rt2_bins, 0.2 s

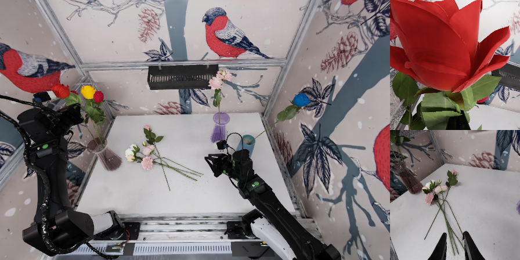R 251 -124 229, 65 68 -33, 63 -73 -26, 23. L 383 420 438, 100 1 -8, 3 -95 30, 3. Camera -120 -74 871, 64 1 -77, -1 -100 -2

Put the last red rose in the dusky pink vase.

0 128 128 128 128 128 128 189 124 130 100 128 128 126 255
